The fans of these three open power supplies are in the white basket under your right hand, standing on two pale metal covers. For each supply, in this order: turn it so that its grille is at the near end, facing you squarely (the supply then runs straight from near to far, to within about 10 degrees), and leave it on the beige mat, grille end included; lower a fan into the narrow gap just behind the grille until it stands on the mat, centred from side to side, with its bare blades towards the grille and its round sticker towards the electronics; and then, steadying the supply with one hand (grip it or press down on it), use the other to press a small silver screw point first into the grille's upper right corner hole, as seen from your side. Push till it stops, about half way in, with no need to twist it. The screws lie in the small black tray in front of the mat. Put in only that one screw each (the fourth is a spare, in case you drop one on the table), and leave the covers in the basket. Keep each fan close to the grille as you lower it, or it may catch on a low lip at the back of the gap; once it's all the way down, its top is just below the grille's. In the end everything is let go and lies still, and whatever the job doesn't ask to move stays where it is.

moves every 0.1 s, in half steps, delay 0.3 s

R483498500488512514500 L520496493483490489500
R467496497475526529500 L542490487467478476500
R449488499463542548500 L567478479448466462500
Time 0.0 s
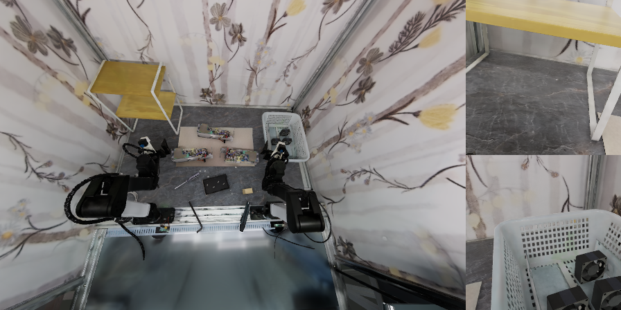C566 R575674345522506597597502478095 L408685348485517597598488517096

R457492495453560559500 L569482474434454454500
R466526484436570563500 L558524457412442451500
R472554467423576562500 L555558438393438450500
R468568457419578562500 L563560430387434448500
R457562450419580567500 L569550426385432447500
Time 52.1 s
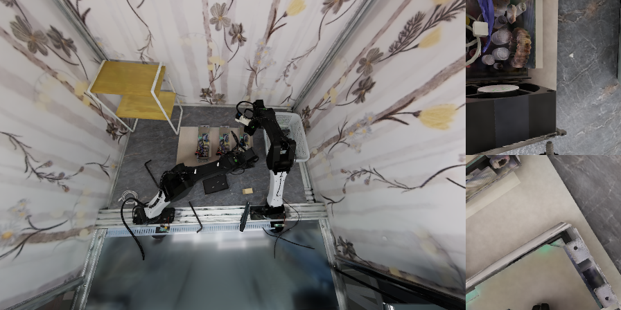C566 R536697377470594517550500587000 L543701325548582531586449501005

R523578453470500490500 L495500507500498500500
R525580454470500490500 L494500510
R523580453470500490500 L493500512
R523578453470500490500 L493500512500496500500
R523578453470500490500 L492500514
R525580454470500490500 L490502515
R525580454470500490500 L488502519
R523580453470500490500 L488500525504492501500
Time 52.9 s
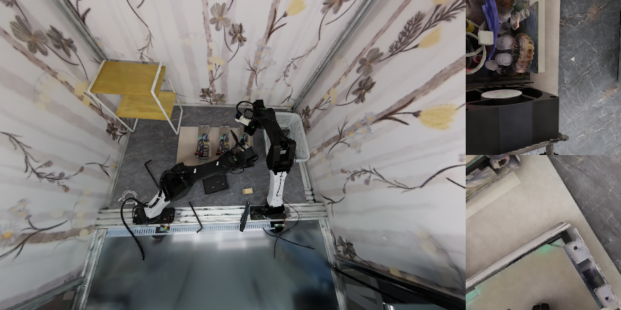C566 R536697377470594517550500587000 L543700326548582531586449501005

R523578453470500490500 L487498532506492502500
R523580453470500490500 L486498535507490503500
R523580453470500490500 L485496542510490502500
R523580453470500490500 L486494546513488501500
R525578454470500490500 L486492550513488501500
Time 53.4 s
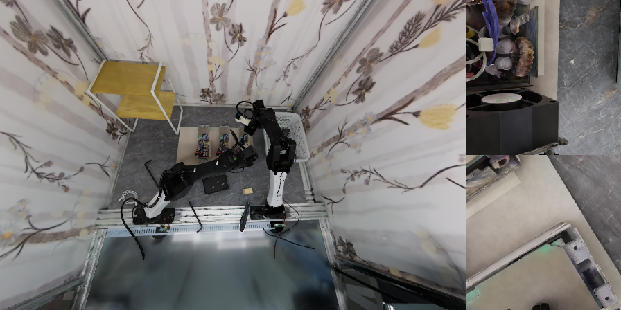C566 R536697377470594517550500587000 L543700327549582530586449501005

R523578453470500490500 L486490557515486500500
R523578453470500490500 L484490560515484500500
R525580454470500490500 L484490560516484498500
R523580453470500490500 L484490560516484498500
R523578453470500490500 L485490559516484498500
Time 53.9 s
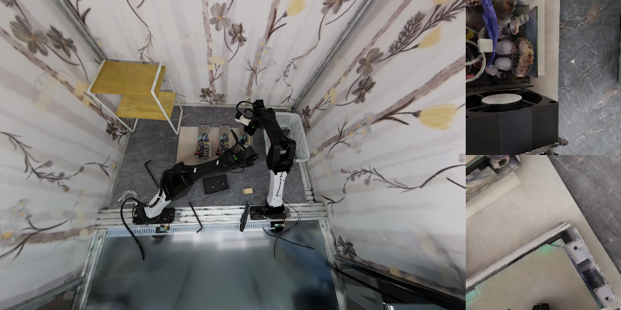C566 R536697377470594517550500587000 L543700327548582530586449500005

R523578453470500490500 L485490559516484498500
R523580453470500490500 L484490560516484498500
R523580453470500490500 L485490559516484498500
R523578453470500490500 L486490557516484498500
R523580453470500490500 L486490557516484498500
R523580453470500490500 L487490553513484499500
R523580453470500490500 L488490551513484499500
R523580453470500490500 L488490551513484499500
R523580453470500490500 L489490548513486499530
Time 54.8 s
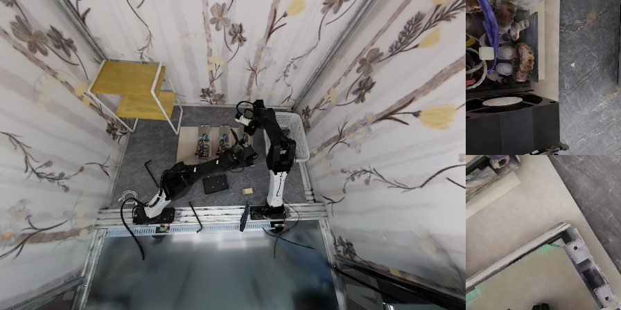C566 R536697377470594517550500587000 L542700328548582530586449500005

R523580453470500490500 L488492545513486499530
R523578453470500490500 L491496529509490499518
R523578453470500490500 L483508515504494506500
R523580453470500490500 L485510500502496505500
R523580453470500490500 L486512488500496506500
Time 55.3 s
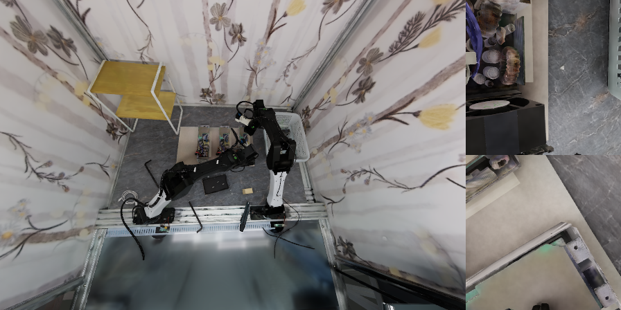C566 R536697378470594517550500587000 L544699328551581531585447499033

R524580451470500490500 L487506469500498506500
R524580451470500490500 L486502449498498506500
R523578453470500490500 L489492437
R523578453470498490500 L499468426
R524580451470500490500 L511448435500504496500
R523578453470500490500 L509452439498506495500
R523580453470500490500 L505462450495506496500
